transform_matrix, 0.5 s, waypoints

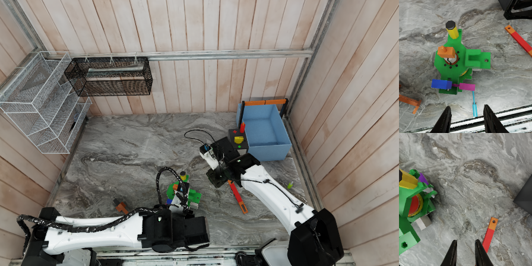R 285 -142 158, 38 27 -88, 62 -79 3, 23. L 136 -18 195, 63 -6 -77, -23 -97 -11, 38. Camera -115 -96 903, 63 1 -78, -2 -100 -3
right matrix: 0.690 0.616 0.381 0.285 0.555 -0.787 0.269 -0.142 0.465 0.026 -0.885 0.158; gripper: 0.023
left matrix: 0.741 -0.232 0.631 0.136 -0.249 -0.966 -0.063 -0.018 0.624 -0.110 -0.773 0.195; gripper: 0.038

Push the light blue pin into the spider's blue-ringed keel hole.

right matrix: 0.700 0.629 0.339 0.277 0.566 -0.778 0.275 -0.145 0.436 0.000 -0.900 0.154
left matrix: 0.537 -0.160 0.828 0.088 -0.105 -0.987 -0.122 -0.018 0.837 -0.022 -0.547 0.103
